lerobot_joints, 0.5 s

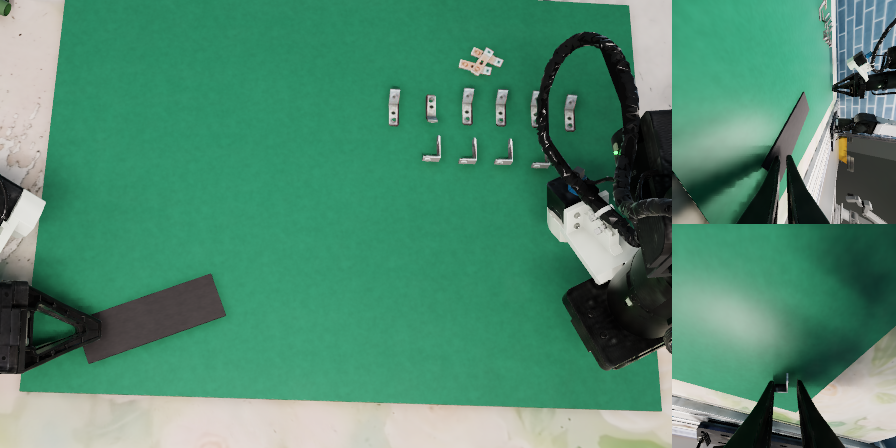R joints 4 79 39 -52 1 -20, 188 -294 23, -3 -1 -100, 41 -91 0, 23. L joints -9 88 19 3 55 -15, 199 132 19, 9 -85 -52, -19 -53 83, 6. Camera 1 -3 854, 32 -8 -94, -4 -100 7
{"right_j1.pos": 4.2, "right_j2.pos": 78.7, "right_j3.pos": 38.9, "right_j4.pos": -51.7, "right_j5.pos": 0.6, "right_j6.pos": -20.2, "right_grip.pos": 25, "left_j1.pos": -9.0, "left_j2.pos": 88.1, "left_j3.pos": 19.2, "left_j4.pos": 3.3, "left_j5.pos": 55.1, "left_j6.pos": -14.6, "left_grip.pos": 7}

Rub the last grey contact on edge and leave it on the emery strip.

{"right_j1.pos": 4.0, "right_j2.pos": 78.9, "right_j3.pos": 38.4, "right_j4.pos": -49.8, "right_j5.pos": 0.2, "right_j6.pos": -20.4, "right_grip.pos": 25, "left_j1.pos": -9.3, "left_j2.pos": 88.5, "left_j3.pos": 19.1, "left_j4.pos": 1.8, "left_j5.pos": 54.6, "left_j6.pos": -14.7, "left_grip.pos": 8}
